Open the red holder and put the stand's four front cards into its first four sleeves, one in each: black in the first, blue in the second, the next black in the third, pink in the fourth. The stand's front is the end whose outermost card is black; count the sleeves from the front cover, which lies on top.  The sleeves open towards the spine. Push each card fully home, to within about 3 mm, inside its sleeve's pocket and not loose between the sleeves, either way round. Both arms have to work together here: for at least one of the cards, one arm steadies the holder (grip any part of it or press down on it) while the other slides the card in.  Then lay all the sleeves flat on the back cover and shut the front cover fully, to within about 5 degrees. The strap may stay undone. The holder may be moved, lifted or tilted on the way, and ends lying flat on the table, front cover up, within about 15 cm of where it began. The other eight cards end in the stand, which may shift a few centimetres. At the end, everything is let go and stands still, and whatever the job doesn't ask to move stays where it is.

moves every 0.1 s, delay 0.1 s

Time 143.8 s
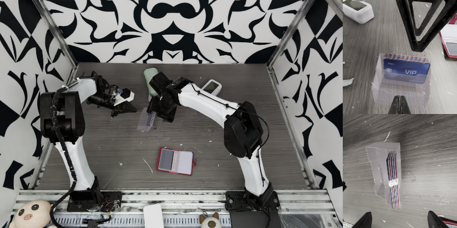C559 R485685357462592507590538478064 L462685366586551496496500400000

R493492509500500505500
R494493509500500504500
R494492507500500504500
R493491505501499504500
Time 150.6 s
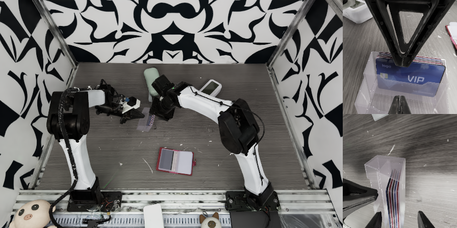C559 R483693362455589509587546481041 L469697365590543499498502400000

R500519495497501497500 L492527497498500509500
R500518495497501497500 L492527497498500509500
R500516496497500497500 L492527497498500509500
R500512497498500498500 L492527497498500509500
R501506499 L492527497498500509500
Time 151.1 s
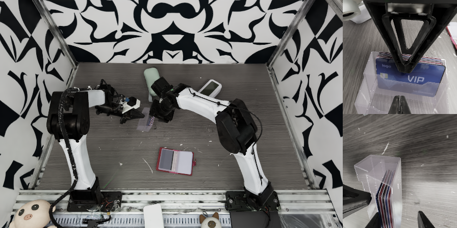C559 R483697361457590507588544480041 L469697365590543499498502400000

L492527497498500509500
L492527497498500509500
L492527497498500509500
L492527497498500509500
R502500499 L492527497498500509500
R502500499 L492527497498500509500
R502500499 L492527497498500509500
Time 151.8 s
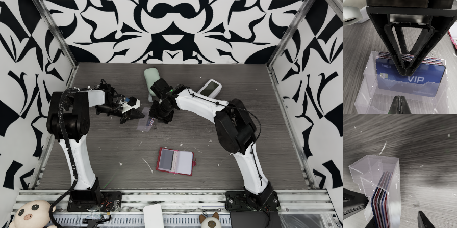C559 R482698361457590507588544480041 L469697365590543499498502400000

R502499499 L492527497498500509500
R502499499 L492527497498500509500
R502499499 L492527497498500509500
R502499500 L492527497498500509500
R501498500 L492527497498500509500
R501498500 L492527497498500509500
R501498500 L492527497498500509500
R501498500 L492527497498500509500
R501498500 L492527497498500509500
L492527497498500509500
L492527497498500509500
L492527497498500509500
L492527497498500509500
L492527497498500509500
L492527497498500509500
L492527497498500509500
L492527497498500509500
L492527497498500509500
L492527497498500509500
L492527497498500509500
L492527497498500509500
R501498499 L492527497498500509500
R502497499 L492527497498500509500
R502496499 L492527497498500509500
R503495499 L492527497498500509500
R503496499 L492527497498500509500
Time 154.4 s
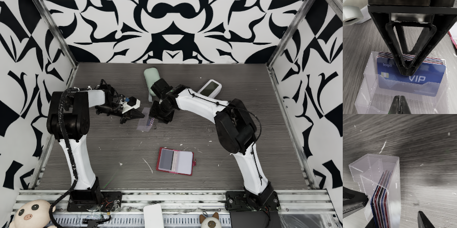C559 R483698361457590507588544480041 L469697365590543499498502400000

R502496500 L492527497498500509500
R502496500 L492527497498500509500
R502496501 L492527497498500509500
R502497501 L492527497498500509500
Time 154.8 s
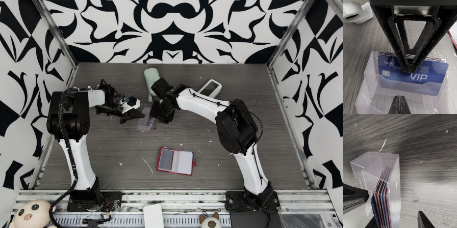C559 R483696360457590506588543480041 L469697366590543499498502400000

R502497502 L492527497498500509500
R502498502 L492527497497500509500
R501498502 L492527497497500509500
R501498502 L492527497497500509500
R501498502 L492527497497500509500
R501498502 L492527497497500509500
R501499502 L492527497498500509500
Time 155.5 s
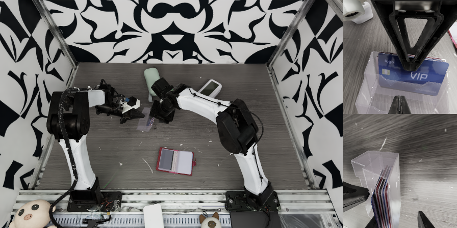C559 R483696360457590506588543480041 L469697366590543499498502400000

R501500502 L492527497497500509500
R500500503 L492527497497500509500
R500501503 L492527497497500509500
R500500503 L492527497497500509500
R500500503 L492527497497500509500
R500500503 L492527497497500509500
R500500502 L492527497497500509500
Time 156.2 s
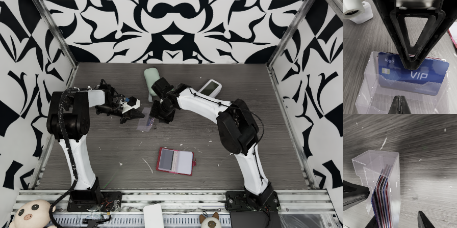C559 R483696360457590506588543481041 L469697366590543499498502400000

R500500502 L492527497497500509500
R500500502 L492527497497500509500
R500500502 L492527497497500509500
L492527497497500509500
L492527497498500509500
L492527497498500509500
L492527497497500509500
R500499500 L492527497497500509500
R502498500 L492527497497500509500
R502497500 L492527497497500509500
R503496500 L492527497497500509500
R504495499 L492527497497500509500
R505494499 L492527497497500509500
R505493498 L492527497497500509500
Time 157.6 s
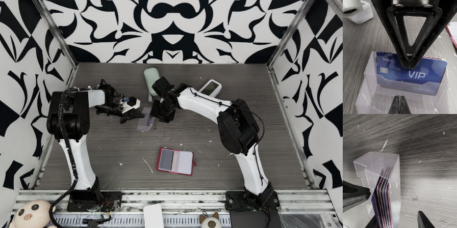C559 R484695361457590507588544480041 L469697366590543499498502400000

R505494497 L492527497497500509500
R505495496 L492527497498500509500
R505495495 L492527497497500509500
R505495495 L492527497497500509500
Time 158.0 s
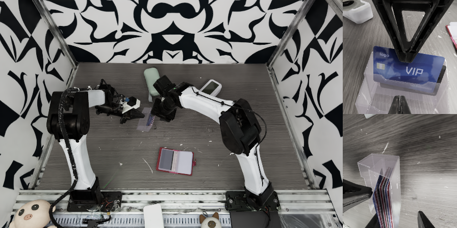C559 R485693361456590508587544480041 L469697366590543499498502400000

R505495494 L492527497498500509500
R504497494 L492527497497500509500
R502498494 L492527497497500509500
R501499494 L492527497497500509500
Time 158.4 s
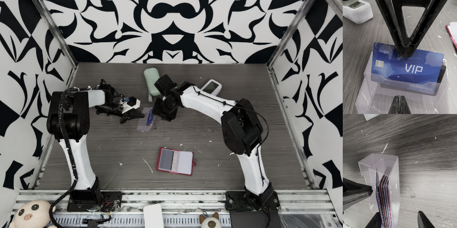C559 R486692361457590508587544480041 L469697366590543499498502400000

R501499494 L492527497497500509500
R501499494 L492527497497500509500
R501499495 L492527497497500509500
R501500495 L492527497497500509500
R500501496 L492527497498500509500
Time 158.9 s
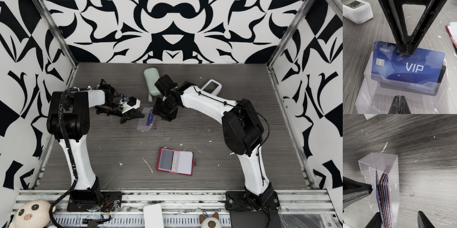C559 R486692361457590508588544480041 L469697366590543499498502400000

R500501496 L492527497497500509500
R499501497 L492527497497500509500
R499501497 L492527496497500509500
R500501497 L492527496497500509500
R500501498 L492527497498500509500
R500502498 L492527497497500509500
R500501499 L492527497497500509500
L492527497497500509500
L492527497498500509500
L492527497497500509500
L492527497498500509500
R497498500499500499460 L492527497497500509500
R493494501499500499460 L492527497497500509500
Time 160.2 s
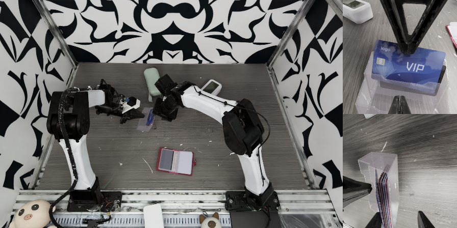C559 R485691361455589508587546481019 L469696366591542499498502400000

R493495501499501498482 L491529496497500510500
R494501501498501496500 L491527496497500509500
R490502506 L491527496497500510500
R486504508 L491527496497500510500
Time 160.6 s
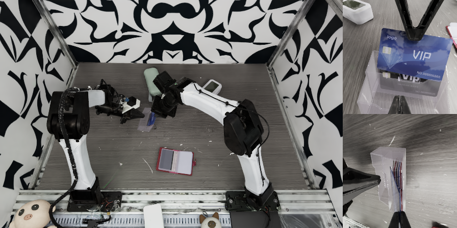C559 R485687360457590505588543480001 L469697366590543499498502400000

R487507507 L491527496497500510500
R487507508 L491527496497500510500
R488506509503502502500 L491527496497500510500
R487506510503502502500 L491527496497500510500
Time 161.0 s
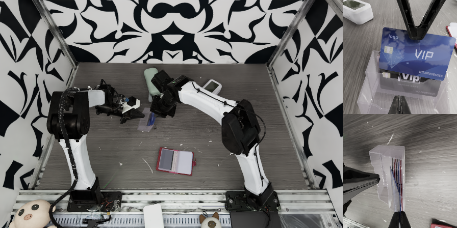C559 R485686359459591504589541480001 L469697366590543499498502400000

R487506510503502502500 L491528496497500510500
R487506510503502503500 L492527496497500510500
R489505509503501502500 L491527496497500510500
R491502508503501502500 L491527496497500510500
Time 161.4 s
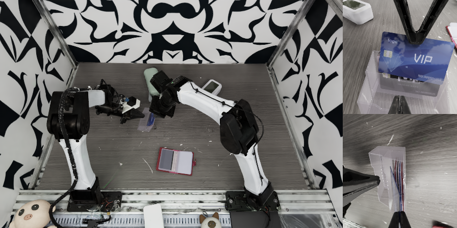C559 R483688360459591504589541479001 L469697366590543499498502400000

R494499506502501502500 L491528496497500510500
R496497504 L491527496497500510500
R497497503 L491527496497500510500
R497497503 L491528496497500510500
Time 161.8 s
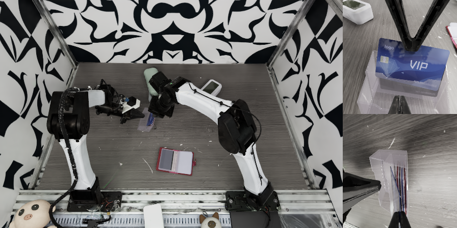C559 R483689361459591505589541479001 L469697366590543499498502400000

R497497502 L491527496497500510500
R497497502 L491527496497500510500
R497497502 L491527496497500510500
R498497502 L491527496497500510500
R499498501 L492527496497500510500
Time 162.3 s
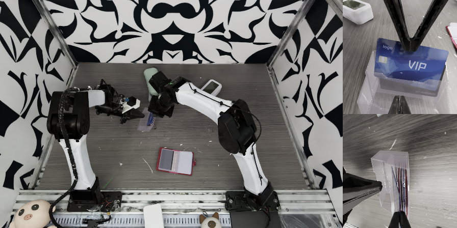C559 R482689361459591506588542479001 L469697366590543499498502400000

L491527496497500510500
L491527496497500510500
L491527496497500510500
R501496500 L491527496497500510500
R503493499 L491528496497500510500
R506487499 L493520496497501510500
R508482498 L494512496497501510500
R510474497 L496503496497501510500
R512468495 L498495495497501509500
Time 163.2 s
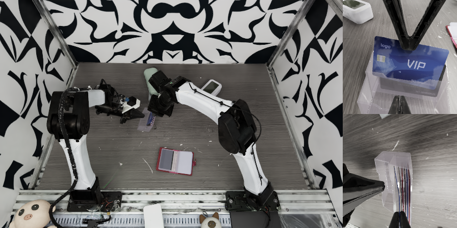C559 R482687362458591507588542479001 L469697366590544499498501400000

R514459494 L497483496498501508500
R515452493 L495472497499500507500
R515459493 L497473498500500504500
R516470491 L499476500
